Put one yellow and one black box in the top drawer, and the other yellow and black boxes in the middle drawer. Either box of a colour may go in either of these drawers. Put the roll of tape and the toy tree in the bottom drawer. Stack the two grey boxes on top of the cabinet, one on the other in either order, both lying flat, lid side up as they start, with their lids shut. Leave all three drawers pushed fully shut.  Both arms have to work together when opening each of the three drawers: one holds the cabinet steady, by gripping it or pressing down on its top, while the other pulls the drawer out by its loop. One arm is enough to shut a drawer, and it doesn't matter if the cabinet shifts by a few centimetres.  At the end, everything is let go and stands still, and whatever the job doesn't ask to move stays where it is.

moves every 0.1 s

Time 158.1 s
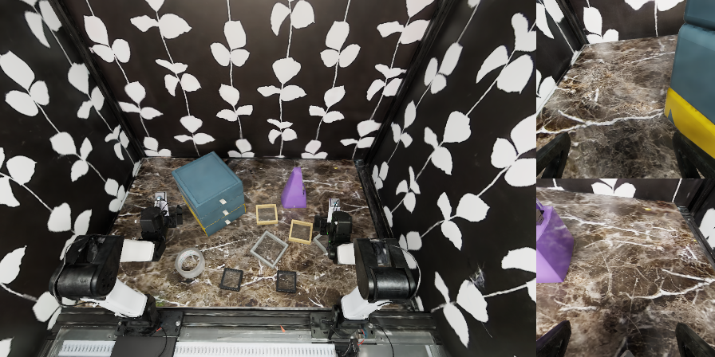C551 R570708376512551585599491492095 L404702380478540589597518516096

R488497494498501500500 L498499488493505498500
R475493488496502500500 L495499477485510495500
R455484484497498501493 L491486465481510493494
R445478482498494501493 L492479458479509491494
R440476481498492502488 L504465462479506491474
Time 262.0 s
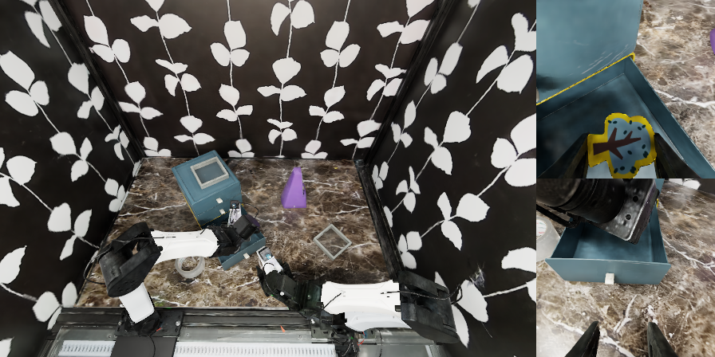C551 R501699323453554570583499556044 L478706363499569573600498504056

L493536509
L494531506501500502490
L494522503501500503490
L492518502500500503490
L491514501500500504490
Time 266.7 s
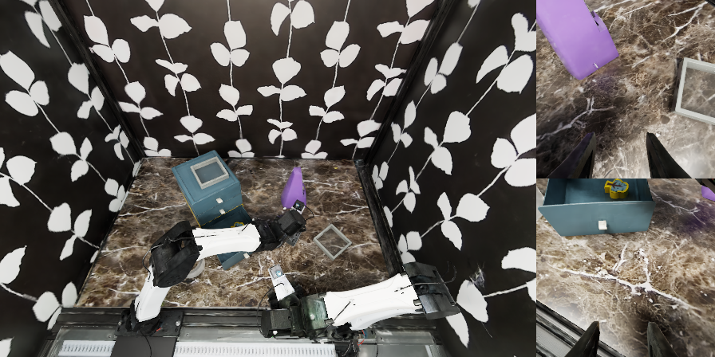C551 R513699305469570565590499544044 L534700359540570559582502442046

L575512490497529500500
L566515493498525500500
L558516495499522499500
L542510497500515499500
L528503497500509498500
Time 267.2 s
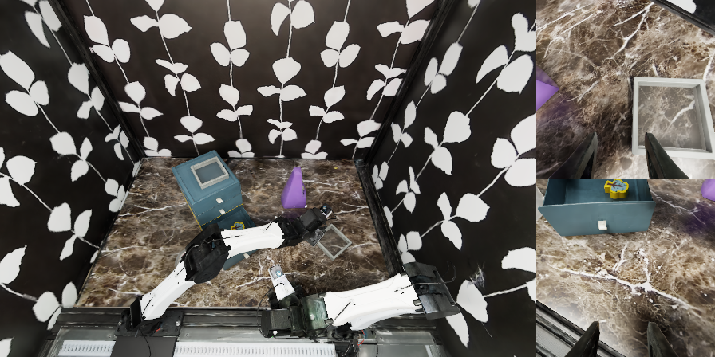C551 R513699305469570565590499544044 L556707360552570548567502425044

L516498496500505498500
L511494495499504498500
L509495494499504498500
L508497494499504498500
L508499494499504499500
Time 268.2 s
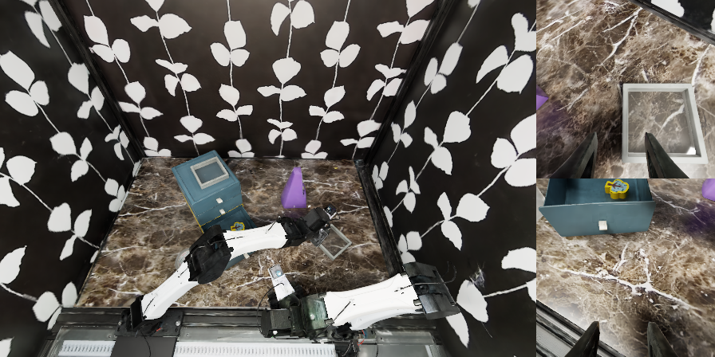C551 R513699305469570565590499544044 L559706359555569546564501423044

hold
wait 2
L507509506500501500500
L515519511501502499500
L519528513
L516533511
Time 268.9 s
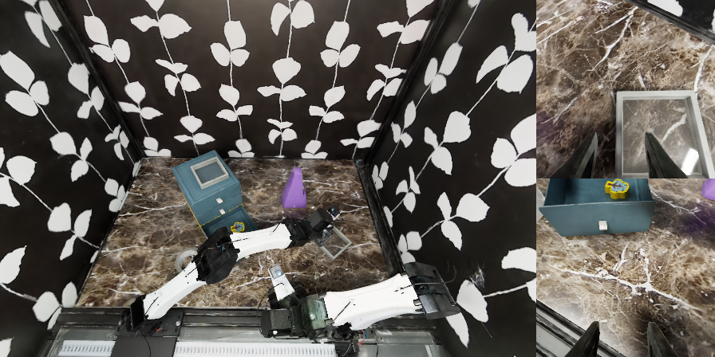C551 R513699305469570565590499544044 L564710360557569546562501422044

L510528509
L505521507499499500500
L501514506
L500510506
L500503506501499497500
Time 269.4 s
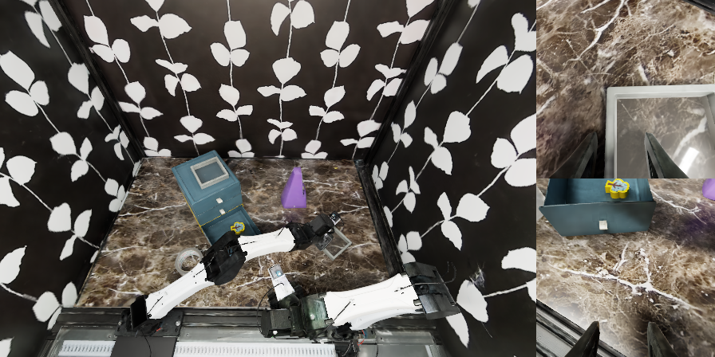C551 R513699304469570564590499544044 L566721361556570544561501421044

L502496507502499495500
L499501506502499494500
L495506504502499494500
L491513502502499496494
L486523499500499500494
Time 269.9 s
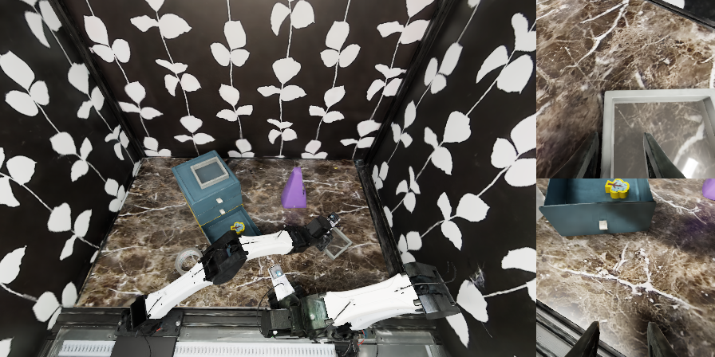C551 R513699304469570564590499544044 L568721361562564546561498421040

L483530497498498503474
L478538496497498507476
L476540495496498510485
L475542494495499512500
L474543492493499515484
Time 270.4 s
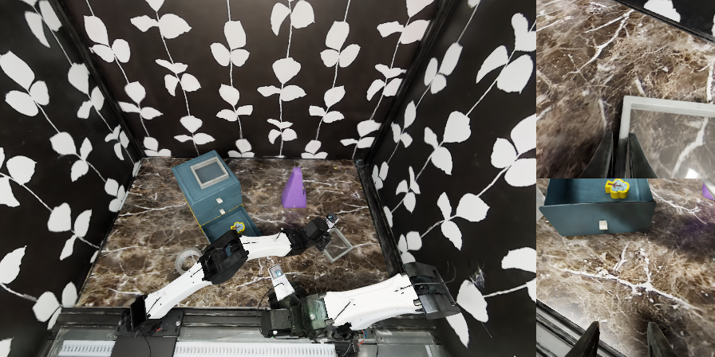C551 R513699304469570564590499544044 L569721362566558548561497421011

L473544491492500517485
L475533492492500518493
L478522494492499518493
L479515495492499517493
L481510495493499514493
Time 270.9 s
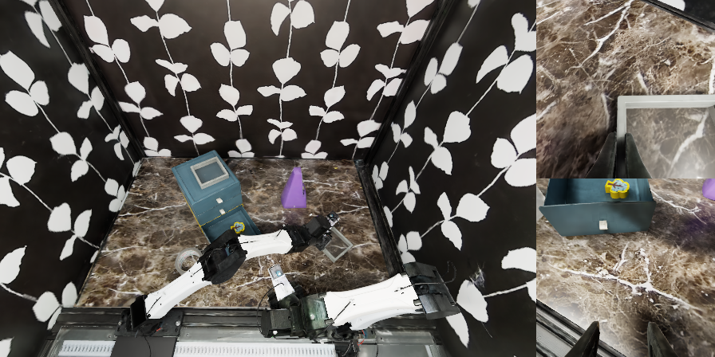C551 R513699304469570564590499544044 L567720362561564546561499421008

L486500497494499511493
L490490500496499509493
L495482503498499505493
L501478505500499500493
L500487504
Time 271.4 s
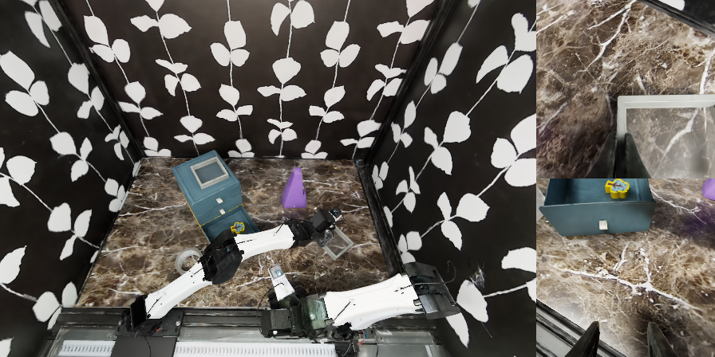C551 R513699304469570564590499544044 L567714361557569544561500421008

L498495503
L497501502
L497501503
L498500503
L498500503
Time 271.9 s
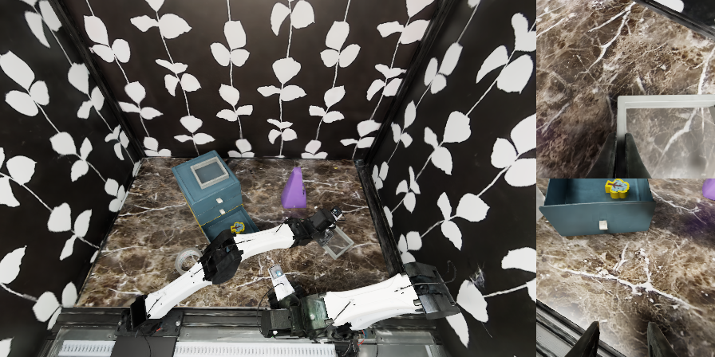C551 R513699304469570564590499544044 L566713361557570544561500421008

L498500503
L499500503
L499500503
L499500503
L499500502
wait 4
L488486506502491496493
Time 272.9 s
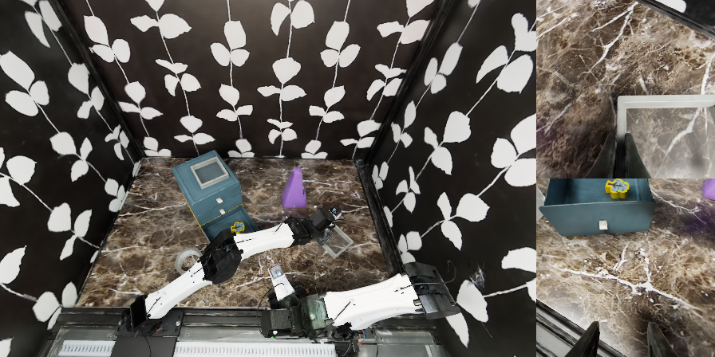C551 R512699304469570564590499544044 L566714362556570545562500421008

L475472512505482493493
L455459514505477494493
L447432519507475491493
L436424519506477494493
L430425519504479496493
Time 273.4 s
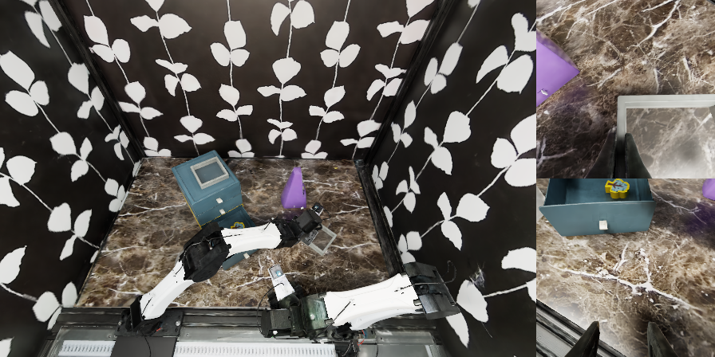C551 R512699304469570564590499544044 L546708364543571556578503437008

R478497504497499500500 L429429518503480498493
R456494507495497501500 L429436514501482500493
R440493515492499498500 L429442511500483501493
R435497520489501495500 L428446508499484502493
R436499524487504492500 L427444508499484502493
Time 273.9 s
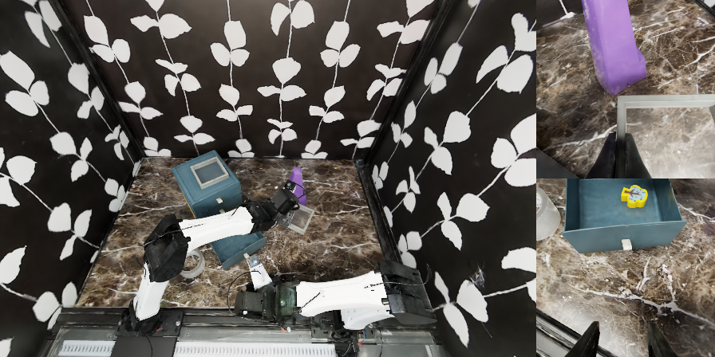C551 R494697310473576560591500541044 L521686372531570565589503455008

R437499525486506491500 L427442509500484501493
R441501524486507490500 L426441509500483501493
R447502523485508488500 L425443509500482501493
R451503523486508488500 L424448509500482501493
R453503523486509488500 L424448510500481501493
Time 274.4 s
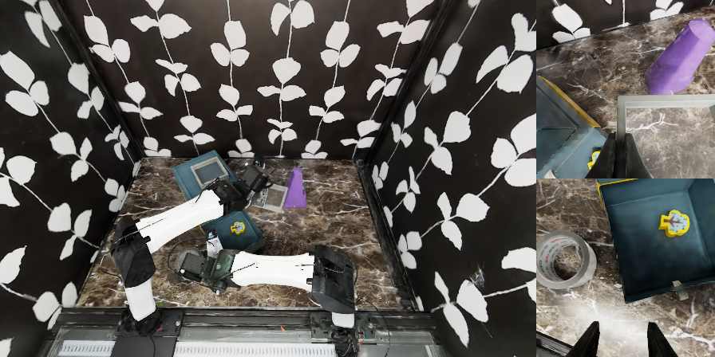C551 R463691323482585550595501532044 L495668379516570570597503475008

R459507520489507489500 L423449510501480500492
R464511517490506489500 L423450510502479500492
R471514514494505493500 L426460511502478500492
R472515513497504498500 L430468512501478501492
R492526507498503497500 L435478513500479501492
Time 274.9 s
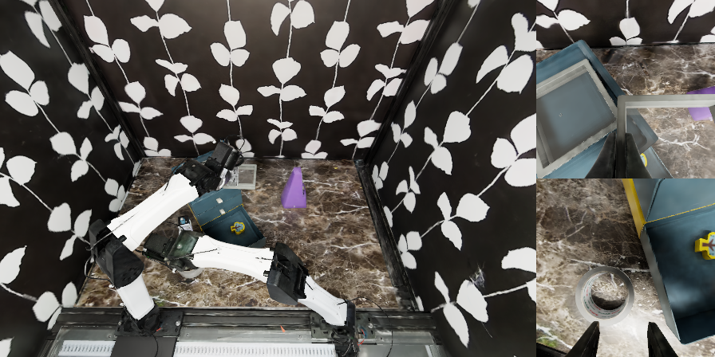C551 R443690330484587546596503527044 L468656388497570572600502501008

R505536504499502495500 L439484513500480501492
R510533502498502494500 L444488512500482501492
R508524503499502496500 L448491511500483501492
R502510505 L455492511502486499492
R503510504 L460492511504488498492
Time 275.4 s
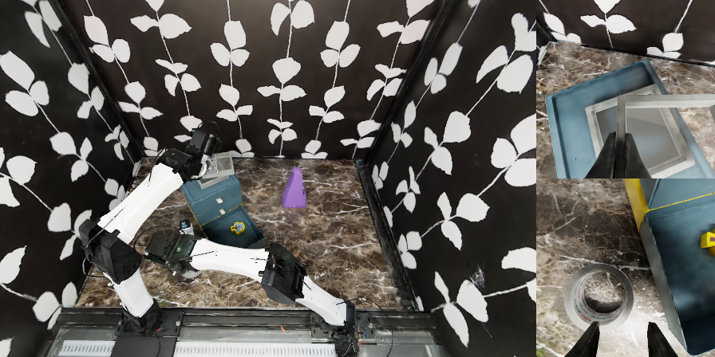C551 R444696330487588545596500527044 L447653395482570570597501523008

R505510504 L466496509505491498492
R506510504499502498500 L472499508505494498492
R506509503499502498500 L480509501503497499492
R504507503 L487512497502500500492
R502504501 L493506493
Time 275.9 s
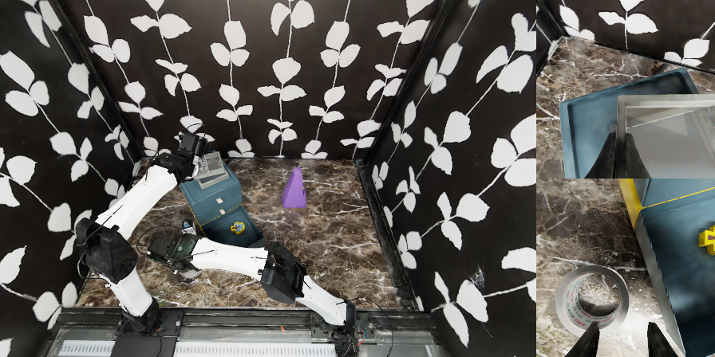C551 R445698331489589545597499525044 L438660398478569569595500531008

R500503500 L494504491500501501492
R500503499 L494502491
R500502499 L495501491497501502493
R500502499 L495501491497501503493
R500502499 L495501491497501503493
R500502499 L495501491497501503493
R500502499 L495501491497501503492
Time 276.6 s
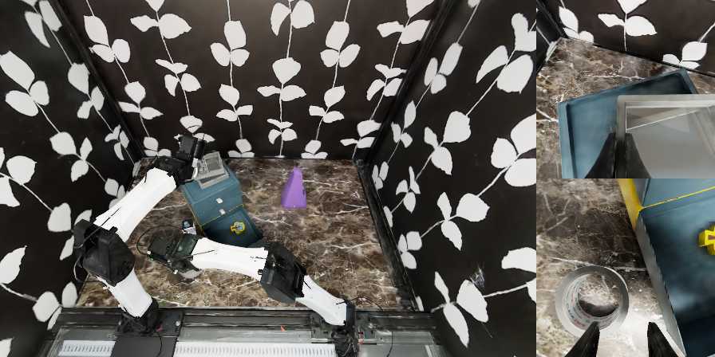C551 R445698331489589545597500525044 L438660398478567571595498531008

R500502499 L495501491497501502493
R500502499 L496501492497501502493
R500502500 L497502493497501502493
L498502496
L499503498
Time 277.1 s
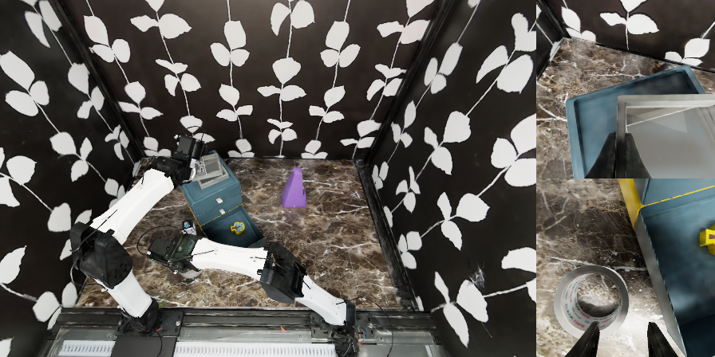C551 R445699331489589545597499525044 L437660396478568570595500530008

L500503499
L500503499
L500503499
L500502499
L500502500
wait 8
R493516508501499501500 L501491499501500500493
R486533517501499502500 L501481499503500499493
R488543515 L504478497504499499493
R494546510501500501500 L507476497506499498493
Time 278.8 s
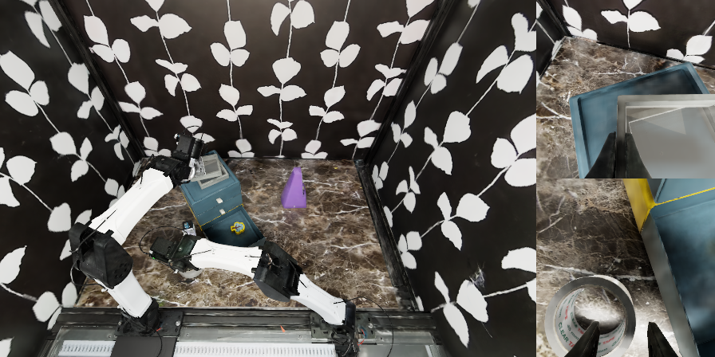C551 R443707334489589545597499525044 L436659395477569568595502530008

R500537502 L509480498507499498493
R499525500501499502500 L510481498507499497493
R497514501 L510482500507499497493
R496506501 L509482502508499497493
R498504500 L507483504508498497492
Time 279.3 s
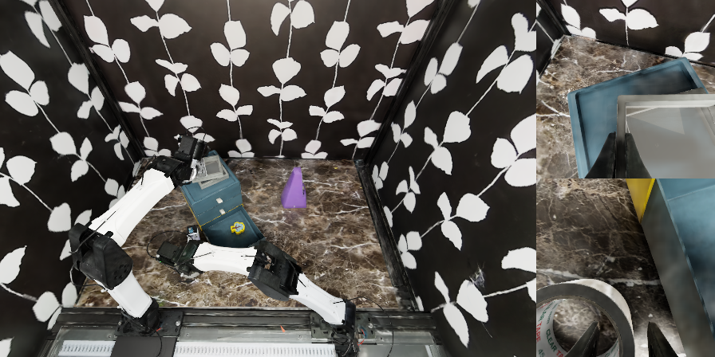C551 R443715335489588545597500524044 L438659394478570568596502529008

R501505499501500502500 L506484504508498497492
R504508498500500500477 L505485504508498496492
R506508497500500500477 L505486504508498496492
R504502498500499500466 L504491504506498497492
R507502497500499498478 L503495503505498498492
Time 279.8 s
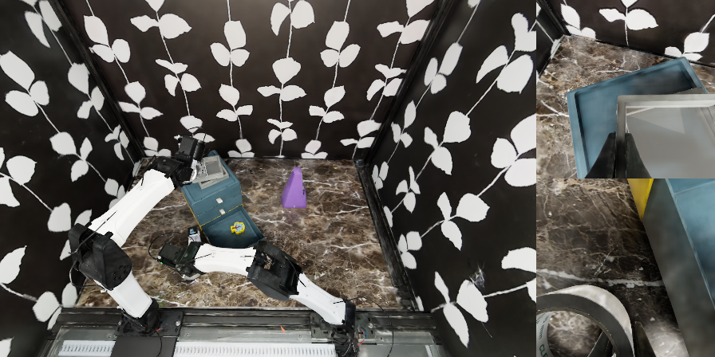C551 R444717335488588546597500524019 L438659394478569569596502529008

R508497496499499496483 L503500503503498499492
R509493497499499496483 L502504502501499499492
R508483497499499496483 L502504502
R507475498499499496490 L502503501
R501469499500500499490 L503503501
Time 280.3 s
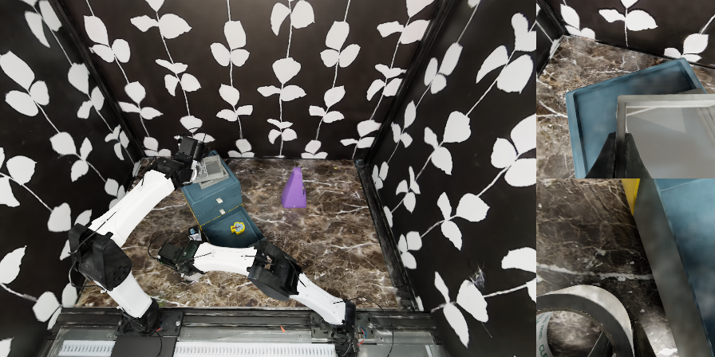C551 R446716334493590544597496525019 L438659394478569569596501529008

R493466502501500503490 L504503501
R492473503502500504490 L503502500
R495482502502500504490 L503502500
R498489501 L503503500
R498490501 L502502501
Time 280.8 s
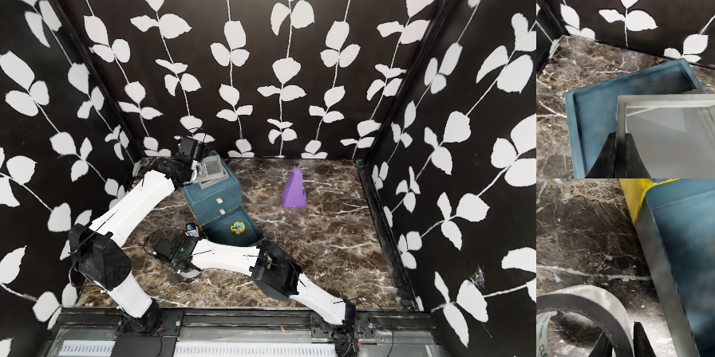C551 R445710334492589544597497525019 L438660394478569569596501530008

R498490501 L501502500
R498490501 L501502500
R498491501 L501502500
R498491501
R498491501
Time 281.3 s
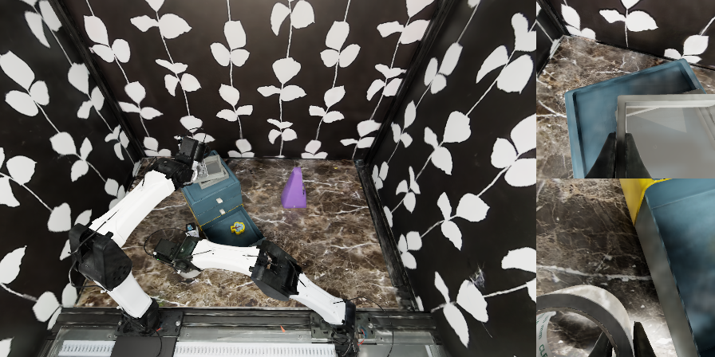C551 R445710334492589544597497525019 L438660394478568569595501530008

R498490501
R498489501
R498491501
R499495501
hold
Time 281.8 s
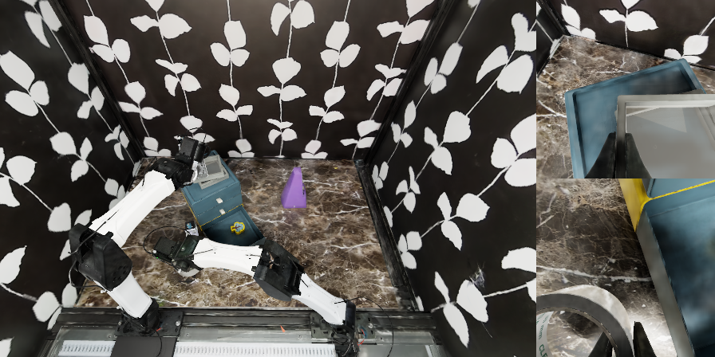C551 R444707335489589545597500525019 L438660394478568569595501530008

R500502500
R501502500
R500502500
R500502500
R500502499
R500502499
R500502499
R500502499
R500502499
R500502499
R500502500
R500502500
R500502500
R497489499499488500490 L500501500500500500529
R494476499498476501490 L500501500500500500529
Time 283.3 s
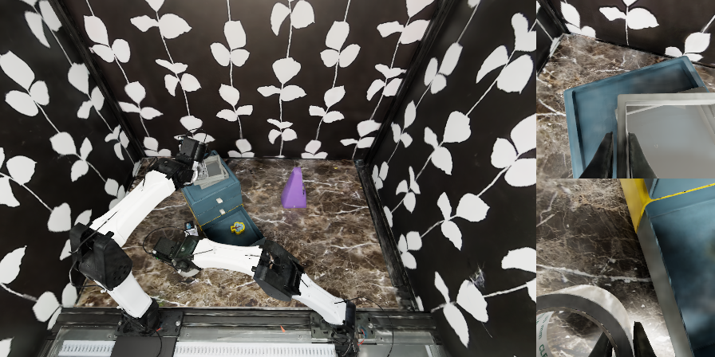C551 R444707334489589545596498529019 L438661394477569568595502531024

R500463501498464502490 L500498501501500500522
R506450503499457504490 L500495501
R517443511500454506490 L498482499501499500500
R522444517501453508490 L496469497501499501500
R525459522501454508490 L495453496
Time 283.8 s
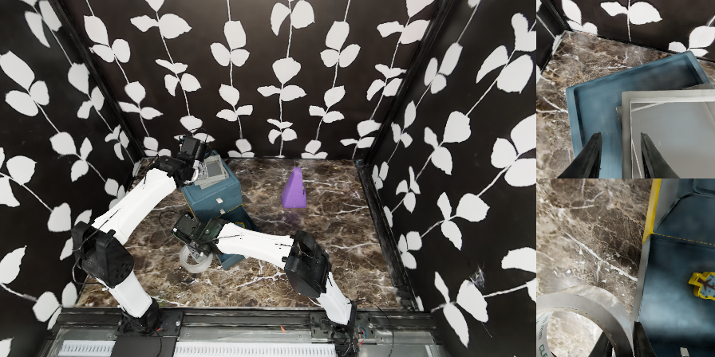C551 R453691337470589533572498569019 L438660393476572565595505530036

R524474525501455507490 L494440495504498500500
R521497528500458505490 L492425489510497499500
R518514530499461504490 L490420482512497498500
R514524527499466504490 L487440471510497498519
R510528525500469504490 L484457463509496499519
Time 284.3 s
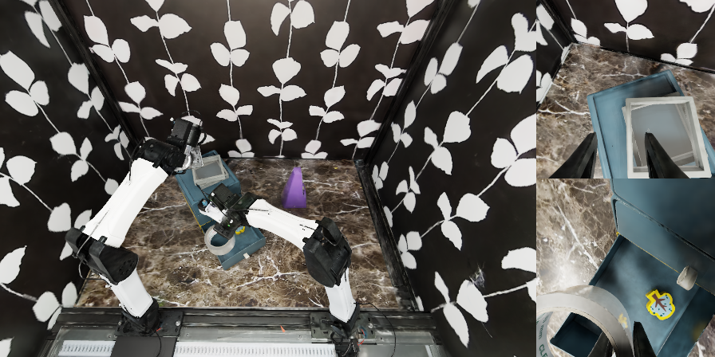C551 R466691352459589521540497591019 L438642389478570568596503529049

R500537516500475504490 L481472452506496499532
R494546508499479504490 L482475446506497499522
R491547499497485504490 L485475459507497498515
R489542495497489505490 L489477473506497498500
R491533495497494506490 L491479489507496498500
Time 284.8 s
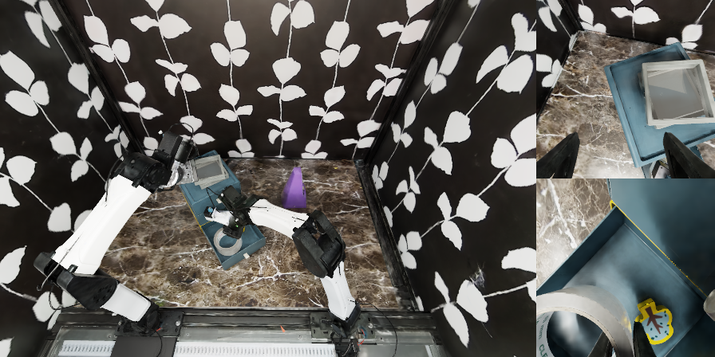C551 R468706356459590514524496597019 L435641373478573565596504527079

R493528494497496505490 L493482497507496499500
R495522493496497504490 L493480499508496498500
R495519492495497503490 L493480500509497498500
R496515493495497503490 L493479500509497498500
R495513493495497503490 L494479501509497498500
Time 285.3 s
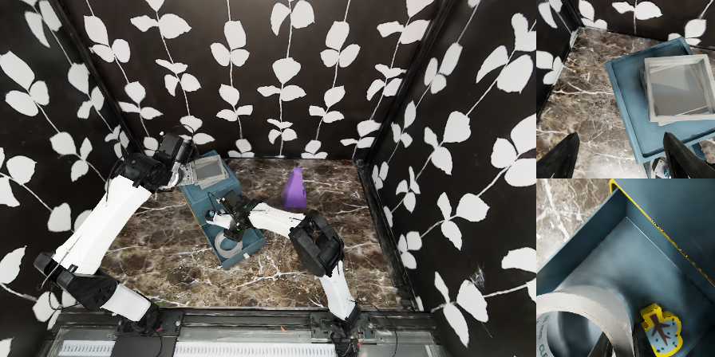C551 R468710356458590515524495597019 L435642372478574564596505527079

R496512492494497503490 L494478501509497498500
R496512492494498503490 L495480501508497498500
R496511492494498503490 L497484502507498498500
R496511492494497503490 L499490502504499499500
R497510493495498503490 L500495502
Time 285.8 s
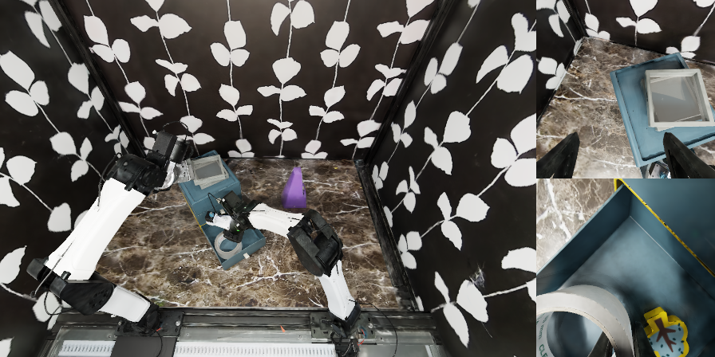C551 R467712355457589512523498597019 L434637372477569569595502530079

R498506495496498502490 L501499501
R499501497
R498498500 L501503501
R499498501 L500503501
R499498500 L501503501
R498498500 L501503500
R498498500 L501503500
R499498501 L501503501
R499498501 L501503501
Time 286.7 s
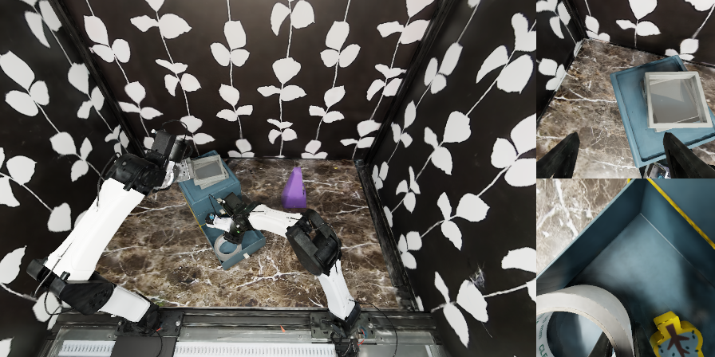C551 R467713353456589509521501598019 L434636372477568569595501530079

R499498501 L501502500
R499498501
R499498501
R499498501
R499498501
R499498501
R499498501
R499498501
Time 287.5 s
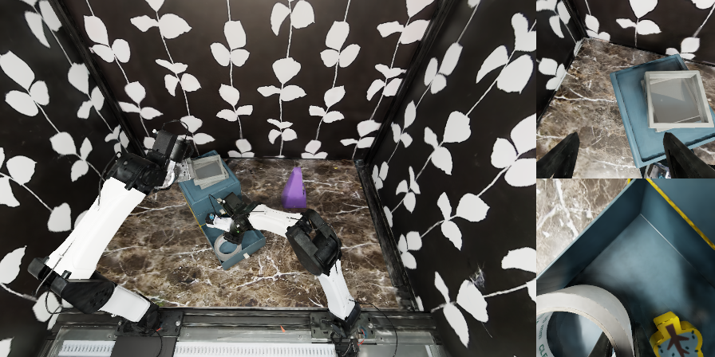C551 R467713354456589509521501598019 L434637372477569569595502530079

hold
hold
hold
hold
R500500500500501500527
